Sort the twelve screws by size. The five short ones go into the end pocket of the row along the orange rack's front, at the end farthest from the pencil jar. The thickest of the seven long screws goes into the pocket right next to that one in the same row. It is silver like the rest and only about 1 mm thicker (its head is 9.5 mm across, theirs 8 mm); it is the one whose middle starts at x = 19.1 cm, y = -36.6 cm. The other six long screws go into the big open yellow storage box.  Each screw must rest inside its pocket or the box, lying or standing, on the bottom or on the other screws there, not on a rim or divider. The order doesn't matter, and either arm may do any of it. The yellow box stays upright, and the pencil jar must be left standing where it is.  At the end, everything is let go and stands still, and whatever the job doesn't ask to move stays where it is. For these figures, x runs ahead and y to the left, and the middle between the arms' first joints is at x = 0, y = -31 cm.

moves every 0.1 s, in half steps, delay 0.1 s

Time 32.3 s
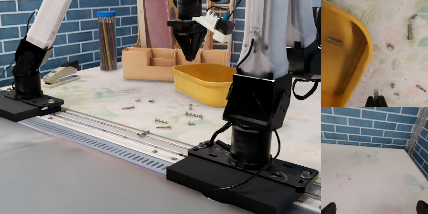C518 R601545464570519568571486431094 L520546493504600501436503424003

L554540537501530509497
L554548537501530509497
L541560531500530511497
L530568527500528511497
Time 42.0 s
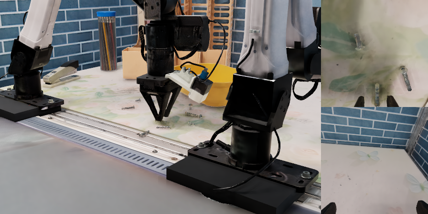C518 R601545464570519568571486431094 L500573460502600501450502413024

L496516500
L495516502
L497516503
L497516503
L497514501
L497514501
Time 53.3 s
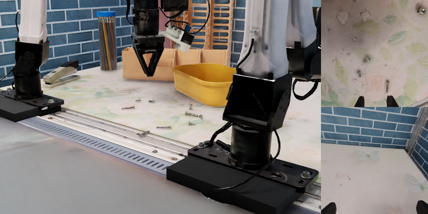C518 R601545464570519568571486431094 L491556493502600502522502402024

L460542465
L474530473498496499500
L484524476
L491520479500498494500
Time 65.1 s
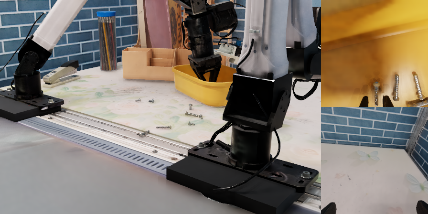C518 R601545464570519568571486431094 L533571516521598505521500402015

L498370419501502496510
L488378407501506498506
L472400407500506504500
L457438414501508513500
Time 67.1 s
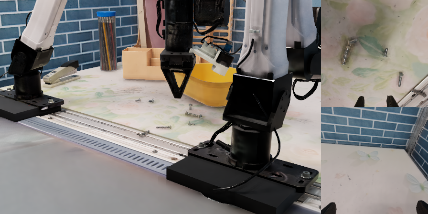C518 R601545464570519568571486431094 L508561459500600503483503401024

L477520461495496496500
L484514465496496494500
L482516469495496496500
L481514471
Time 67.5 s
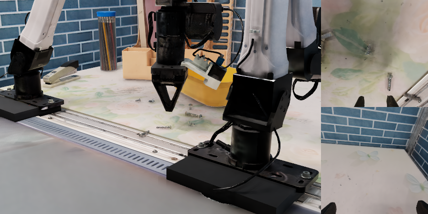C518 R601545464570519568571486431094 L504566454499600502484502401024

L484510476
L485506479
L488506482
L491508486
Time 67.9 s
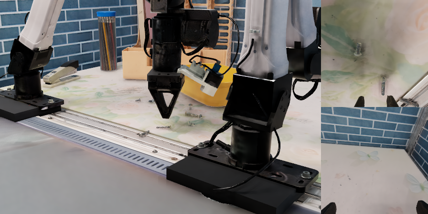C518 R601545464570519568571486431094 L503569452500600502484502401024

L492512488
L491512490
L489510489
L489506489
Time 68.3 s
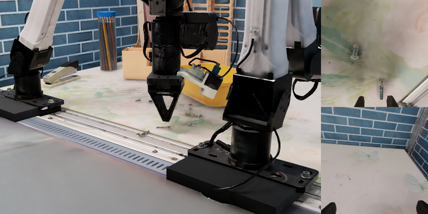C518 R601545464570519568571486431094 L503570452501600501485502401024

L488504491
L488504493
L486504492
L488502493
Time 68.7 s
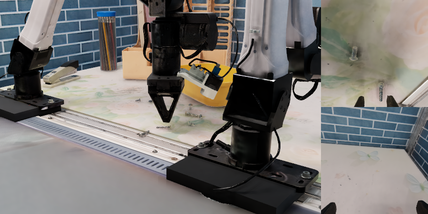C518 R601545464570519568571486431094 L503571451501600501485501401024

L494500493
L499496497
hold
hold
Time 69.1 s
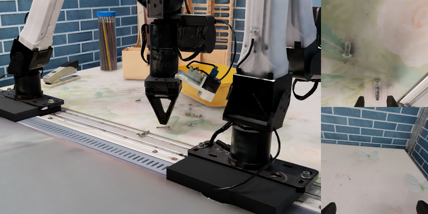C518 R601545464570519568571486431094 L501571450500600501485501401024

hold
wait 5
L500508500
L498514499
L498518499
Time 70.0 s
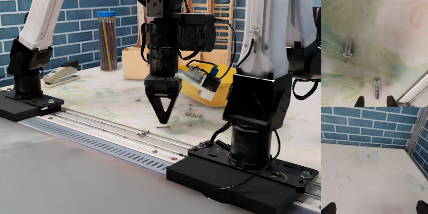C518 R601545464570519568571486431094 L501571450501600500485501401024

L501520498
L503520497
L503520497
L501520498
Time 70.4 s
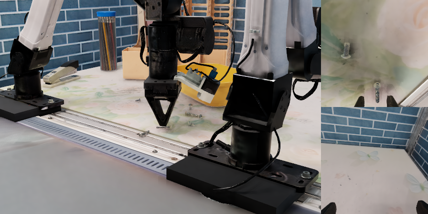C518 R601545464570519568571486431094 L501572450501600500485500401024

L500518500
L500516500
L498516499
L498516499
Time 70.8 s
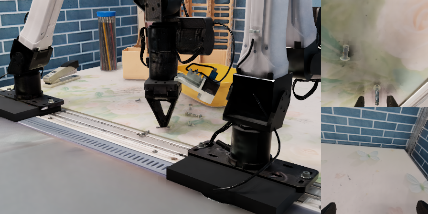C518 R601545464570519568571486431094 L501573450502600500485500401024

L498516499
L498514499
L498514499
L498514499
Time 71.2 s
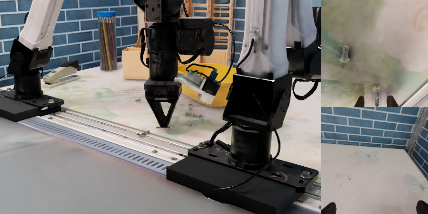C518 R601545464570519568571486431094 L502573450502600500485500401024

L498508499
hold
hold
hold
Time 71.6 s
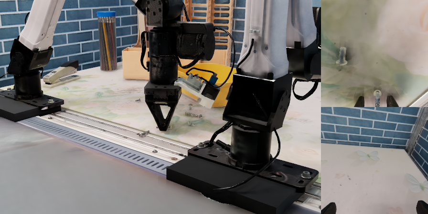C518 R601545464570519568571486431094 L501575450500600501485501401024

L501498498500502500476
L501498498500502500476
L501498498500502500491
hold
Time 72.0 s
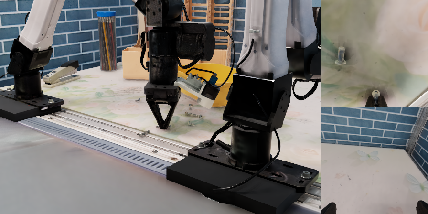C518 R601545464570519568571486431094 L501575450500600501485501401003

L501486503
L502472505
L501454509
L502438512
L506414524
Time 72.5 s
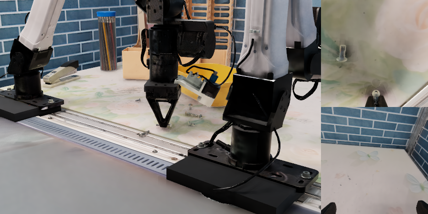C518 R601545464570519568571486431094 L501573450499600501485501401003

L511392532
L525386546
L531394557
L516428547
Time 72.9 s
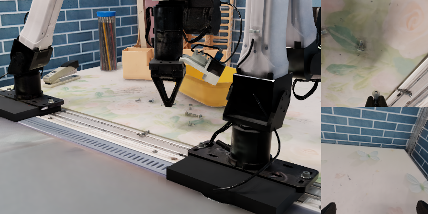C518 R601545464570519568571486431094 L505561453501600500485500401003

L496458531
L485478516
L488480508
L493480506
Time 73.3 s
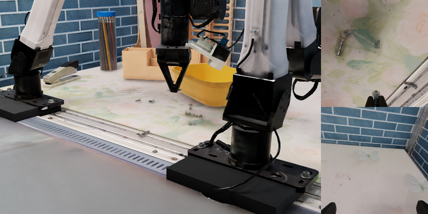C518 R601545464570519568571486431094 L507556457500600501485501401003

L495480507
L498480506
L500482504
L501488503
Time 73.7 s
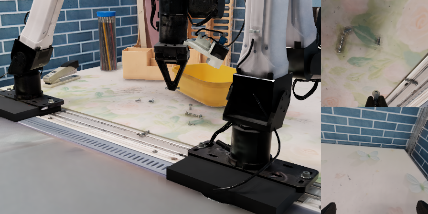C518 R601545464570519568571486431094 L506555458499600501484501401003

hold
hold
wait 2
L518482526500504500497
L532462554498510499497
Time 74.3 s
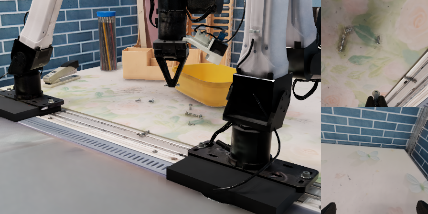C518 R601545464570519568571486431094 L506554458500600500483501401003

L545458572494526498497
L543472577494538498497
L533494569495552502497
L532506560494558504497
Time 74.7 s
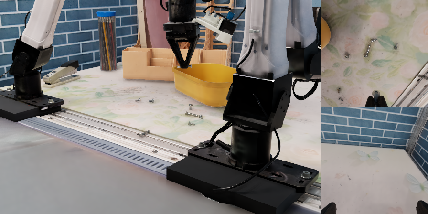C518 R601545464570519568571486431094 L513545469505600498475499403003

L540514557492562503497
L544522558492562503497
L544526558492562503497
L542528556491562501497
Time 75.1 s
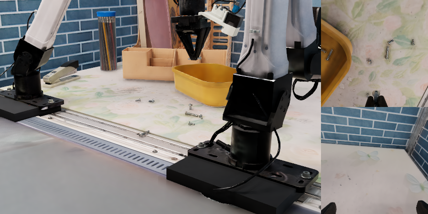C518 R601545464570519568571486431094 L520543481506600494451498413003

L544532552491564501497
L543538549489564500497
L544550546490562498497
L541562544490562498497
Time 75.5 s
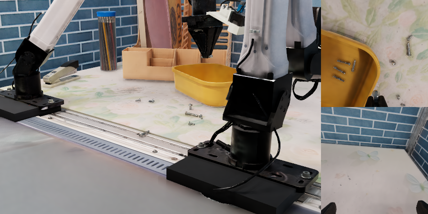C518 R601545464570519568571486431094 L529544491507599490429498430003

L534576533488560497497
L533584524488560497497
L526590510487558495497
L526586500488552491497
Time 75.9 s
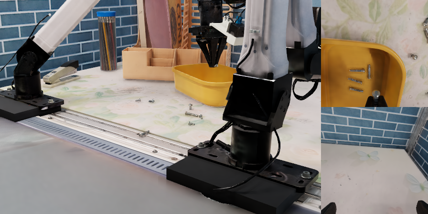C518 R601545464570519568571486431094 L533553498505599485412497452003

L519578495488544491497
L512564492489530496497
L510562491490520498497
L506564491491514501497
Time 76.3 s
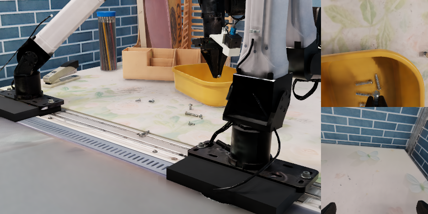C518 R601545464570519568571486431094 L536559498507598482404501471003

L502566490492510503497
L499564491492508503497
L500562489492508503497
L498560488492506503497
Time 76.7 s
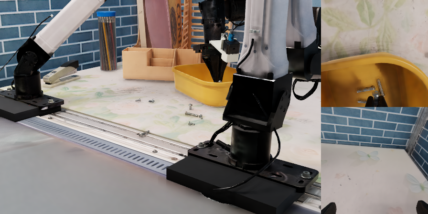C518 R601545464570519568571486431094 L536562498508598481403503476003

L500556489492506503497
L500554489492506503497
L500548489492504503497
L497546490491502505497
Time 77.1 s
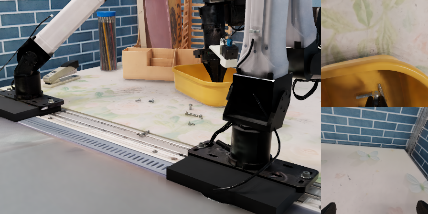C518 R601545464570519568571486431094 L537565498508598481402504479003

L496544490493502508497
L494540489493502508497
L494540489493500508497
L495540491493500508497
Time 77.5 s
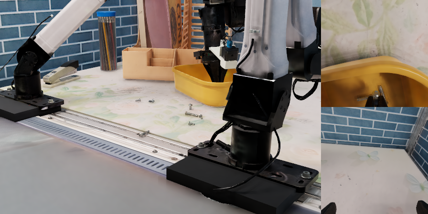C518 R601545464570519568571486431094 L537566498508598480402504479003

L495536491493500506497
L494524493496500505497
L497508497
hold
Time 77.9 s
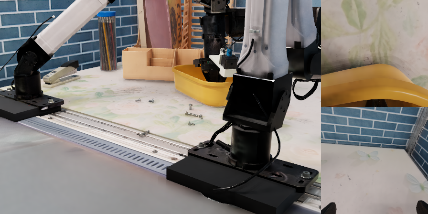C518 R601545464570519568571486431094 L536571497505597477402500479003

L502496501
hold
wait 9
L502496501500500500514
L502496501500500500512
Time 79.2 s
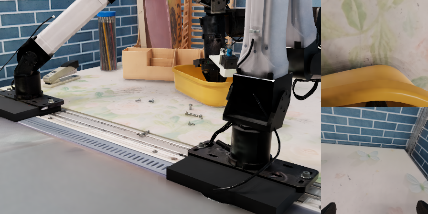C518 R601545464570519568571486431094 L536571496505597477402500480004

L499456519500500500509
L497418535
L487398533499500502510
L471402525499500504510
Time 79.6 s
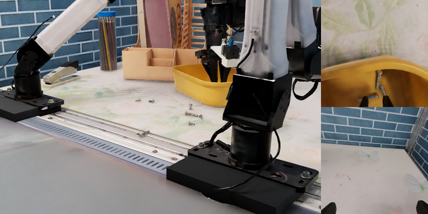C518 R601545464570519568571486431094 L539563500509597478402504479016

L445426493497502512506
L439428469497502512500
L440420450
L439420431
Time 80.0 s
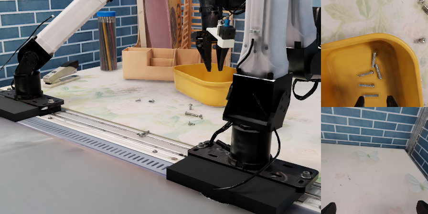C518 R601545464570519568571486431094 L534553502506597477402501478024

L448440436
L454458432503508499500
L453472434505514498500
L450478426508522497500
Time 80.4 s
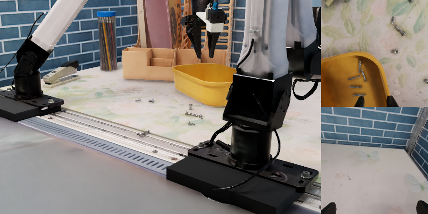C518 R601545464570519568571486431094 L526545492505597477402500482024

L454472421512528492500
L457474423515530489500
L458480427515532489500
L459488430517532490500
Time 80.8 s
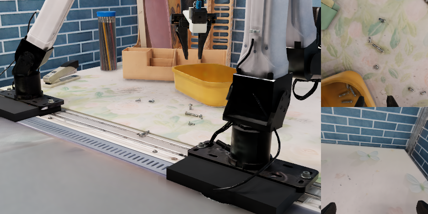C518 R601545464570519568571486431094 L518543479502598480400501496024

L458492432517532490500
L458500432517532490500
L458504432517532490500
L460514437515532489500
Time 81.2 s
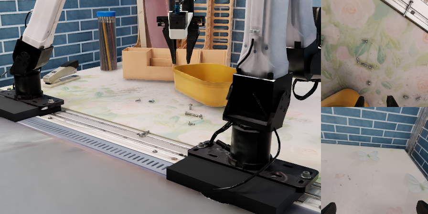C518 R601545464570519568571486431094 L510543466500599486401502514024

L462522440514532491500
L462532444514534491500
L466536445514534491500
L468544451513534490500
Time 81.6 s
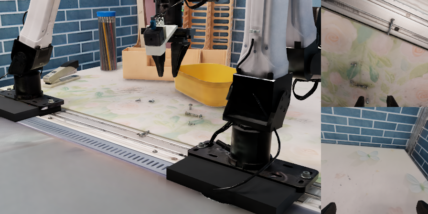C518 R601545464570519568571486431094 L503549455498600492405501532024

L471548454513534490500
L472554461511532489500
L477552465511528489500
L486540475508522490500
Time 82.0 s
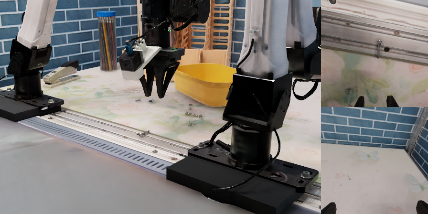C518 R601545464570519568571486431094 L496558447497600497412499548024

L493536480506512491500
L495536485505506493500
L489540489506504496500
L487538489505502498500
